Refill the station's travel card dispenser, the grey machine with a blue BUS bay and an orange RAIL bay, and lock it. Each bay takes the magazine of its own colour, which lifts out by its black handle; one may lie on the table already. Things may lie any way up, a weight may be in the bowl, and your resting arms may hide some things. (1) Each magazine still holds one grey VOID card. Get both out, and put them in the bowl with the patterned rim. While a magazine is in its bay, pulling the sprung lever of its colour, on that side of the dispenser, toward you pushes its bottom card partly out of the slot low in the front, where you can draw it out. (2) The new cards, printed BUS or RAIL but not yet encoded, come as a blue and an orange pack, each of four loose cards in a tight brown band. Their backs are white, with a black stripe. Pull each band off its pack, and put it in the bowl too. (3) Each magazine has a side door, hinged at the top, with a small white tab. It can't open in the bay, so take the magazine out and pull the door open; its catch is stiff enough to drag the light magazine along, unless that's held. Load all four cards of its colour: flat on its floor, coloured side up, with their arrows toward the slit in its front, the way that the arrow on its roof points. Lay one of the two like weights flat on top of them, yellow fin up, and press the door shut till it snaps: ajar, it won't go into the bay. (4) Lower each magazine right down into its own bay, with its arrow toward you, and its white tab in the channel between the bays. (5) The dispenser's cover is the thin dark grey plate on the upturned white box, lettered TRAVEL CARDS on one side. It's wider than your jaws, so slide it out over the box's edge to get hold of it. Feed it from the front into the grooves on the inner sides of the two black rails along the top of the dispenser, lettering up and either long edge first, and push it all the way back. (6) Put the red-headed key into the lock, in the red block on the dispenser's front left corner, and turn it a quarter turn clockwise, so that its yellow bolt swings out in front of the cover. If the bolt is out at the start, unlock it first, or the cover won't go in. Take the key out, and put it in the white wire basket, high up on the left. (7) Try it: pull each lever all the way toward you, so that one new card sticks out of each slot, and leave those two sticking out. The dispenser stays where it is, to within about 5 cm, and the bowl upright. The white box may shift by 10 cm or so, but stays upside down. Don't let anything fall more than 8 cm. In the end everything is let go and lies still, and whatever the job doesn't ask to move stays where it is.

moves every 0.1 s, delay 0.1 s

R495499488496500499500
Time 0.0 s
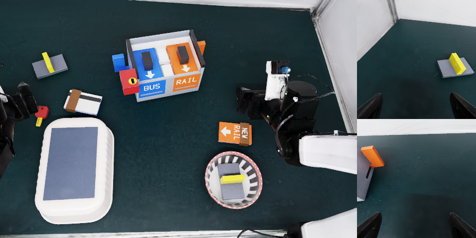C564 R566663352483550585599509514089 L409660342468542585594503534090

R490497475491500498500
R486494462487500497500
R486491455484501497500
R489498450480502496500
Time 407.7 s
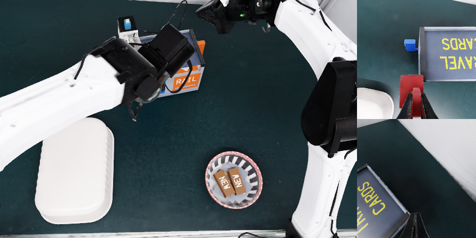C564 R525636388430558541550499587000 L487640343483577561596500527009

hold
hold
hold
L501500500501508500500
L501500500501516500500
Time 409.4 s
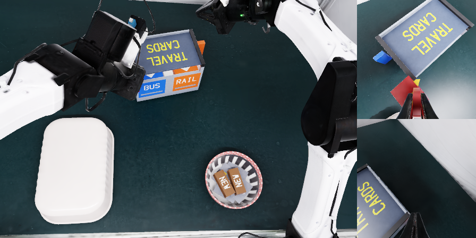C564 R525636388430558541550499587000 L488640343533579552586497450009

L501498498504530500500
L501498498503531500500
L501498498503531500500
L501499499502531500500
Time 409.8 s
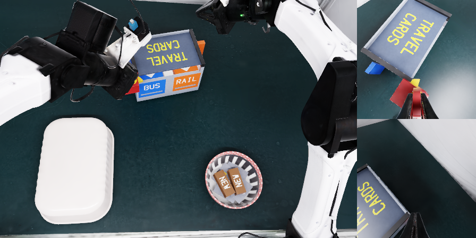C564 R525636388430558541550499587000 L488640343547577542569497427009

L501499499502530501500
L501499498502530500500
L501499498503530500500
L500499499503530500500
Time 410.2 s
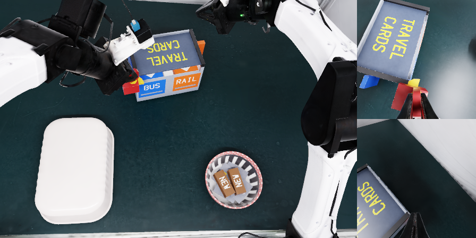C564 R525636388430558541550499587000 L488640343557578527546497411009

L500499499503530500500
L499499499502530499500
L499499499503522498500
L499499499503514498500
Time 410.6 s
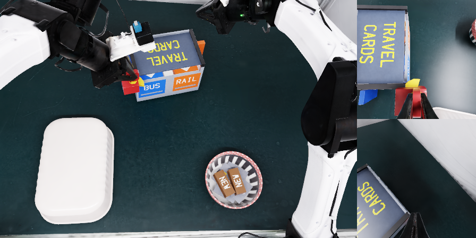C564 R525636388430558541550499587000 L488640342562578510521497402009

L499499500503508498500
L499499500501504498500
L500499500501497498500
L501499500501490498500
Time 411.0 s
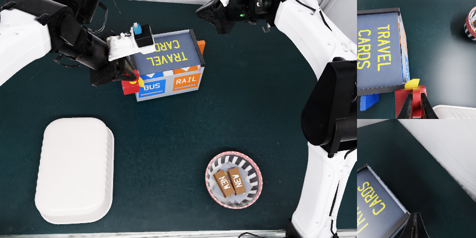C564 R525636388430558541550499587000 L488640342562578509516499401009

L501499500501490498500
L501498500501492498500
L500498501500495499500
L500498500501496500500
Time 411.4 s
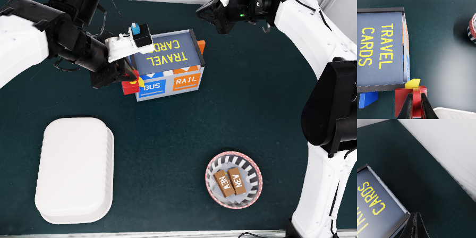C564 R525636388430558541550499587000 L488640342563577513522498403009

L501498500501497500500
L501498499
L500498500
L499498501
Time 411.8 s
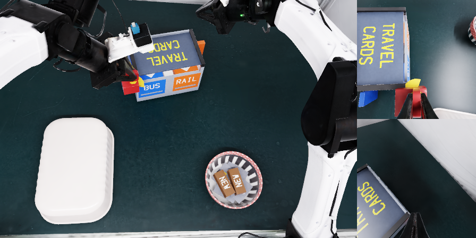C564 R525636388430558541550499587000 L488640342562577514524498403009

L500498500
L500498500
L501498499
L500498500
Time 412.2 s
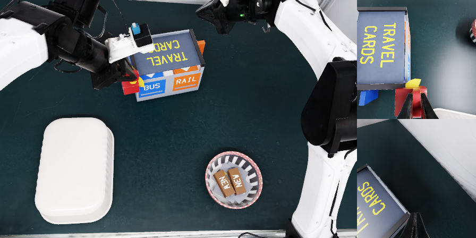C564 R525636388430558541550499587000 L488640342562577515525499403009

L501498500
L500498500
L501498499
L501498499
L501498499
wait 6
L503500502502501498500
L505500504504501496500
L506500505505501495500
L505497505504501496500
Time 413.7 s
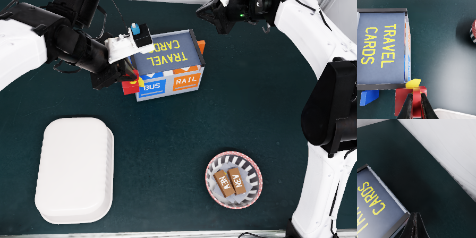C564 R525636388430558541550499587000 L488640342563576517525500403009

L505494505503501496500
L505491505502501497500
L505488505502501497500
L506486505502501497500
L506484505502501497500
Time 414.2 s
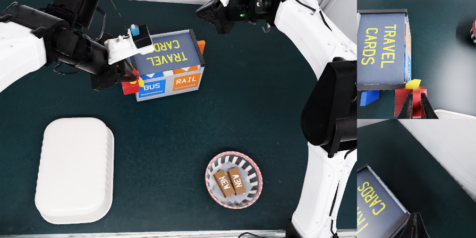C564 R525636388430558541550499587000 L488640342563576517525501403009

L505483505502501497500
L505484505503501497500
L505483505503501497500
L505482505503501496500
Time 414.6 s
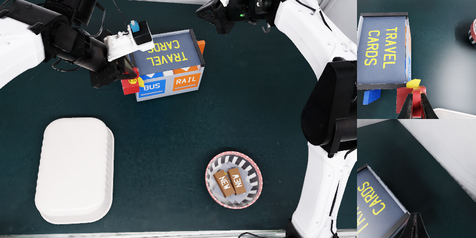C564 R525636388430558541550499587000 L488638342563576517525500403009

L505481505503501496500
L504481504502501497500
L504479503501501498500
L503479502
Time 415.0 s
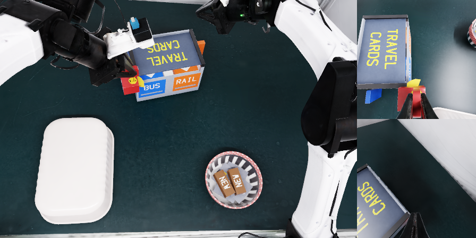C564 R525636388430558541550499587000 L488634343563576517525501403009

L502485500499500499500
L500495496
L500498496497500500500
L501499498
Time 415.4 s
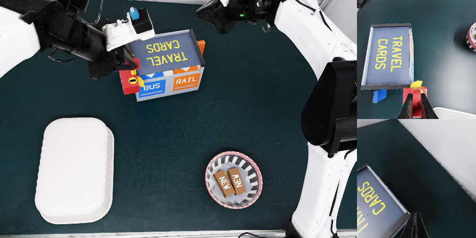C564 R525636388430558541550499587000 L488631343563575518525502403009

L501498499
L501498499
L501498499
L501498499
L501498500
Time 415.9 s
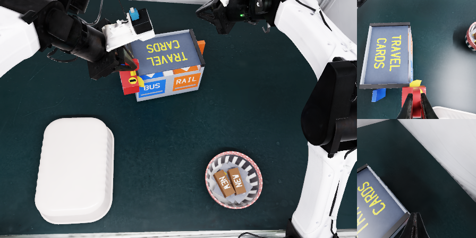C564 R525636388430558541550499587000 L488630343563575518525502403009

hold
hold
L502502499
L501502500
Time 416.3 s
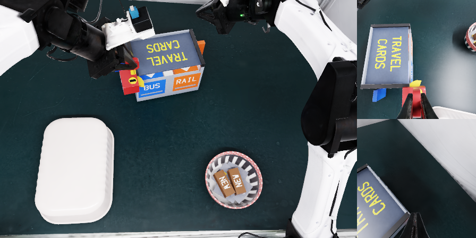C564 R525636388430558541550499587000 L488630343564575518525501403009

L501502500
L500502500
L501502500
L500502501
L500502501
L500502501
L500502500
L500502500
L500502500
L500502500
L500502501
L500502501
L500502500
R500508507502497500500 L487495498501496501500
R501516514503495500500 L474488496502491501500
R500516514503495500500 L474488496502491501500
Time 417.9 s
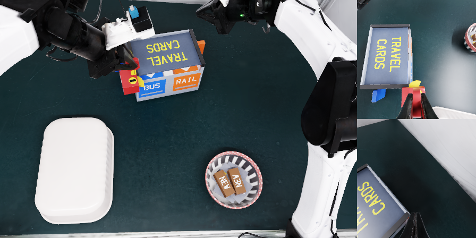C564 R525637389429558540549499587000 L487631342563575517527500404009

R501522517502496500500 L468477494505488502500
R502523517503496500500 L466470493507487502500
R501523522504496501500 L460470490506485503500
R501518517503497501500 L466476493505487503500
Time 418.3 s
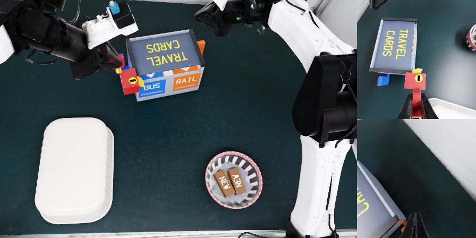C564 R525645394429559539546498589000 L478623340561574527537504407009

R500519515502499502500 L465478493504487503500
R498518513501500502500 L464481491503486504500
R496519515501502502500 L458479488502484504500
R496516512 L466481489502487504500
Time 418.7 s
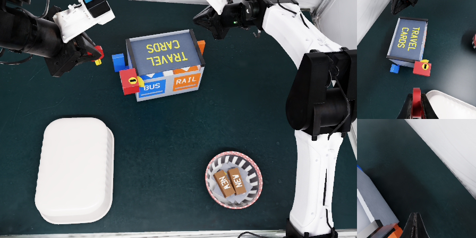C564 R526652398429559539546498589000 L468616339556574537548508413009

R496516510500502502500 L466478489503487504500
R497514511500503502500 L465479489503486504500
R497513510500503501500 L465479490503486504500
R498513507 L463472489504485504500
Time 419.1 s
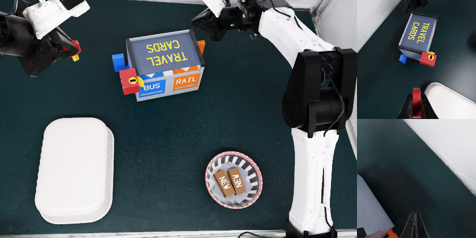C564 R525656400429558540548499588000 L459610336550574545558510419009

R498509505 L463469488505485504500
R498505504 L469473491504488503500
R498505504 L467472490504487504500
R498505503 L465471489504486504500
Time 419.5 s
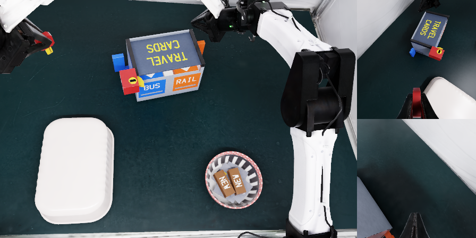C564 R525657400429558540549500587000 L451603334543573552566514426009

R498506503 L460468488505484504500
R498505503 L467473488505487504500
R497504502 L467472486505487504500
R497500501 L466472486504486504500
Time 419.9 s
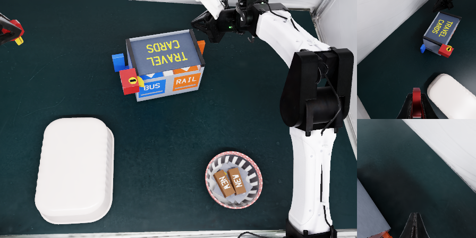C564 R525659401430558540550500587000 L442595332535572560574518435009

R498497501 L460469486504484504500
R500496502 L468474487504487504500
R501497501 L468475486504487504500
L466476485503486505500
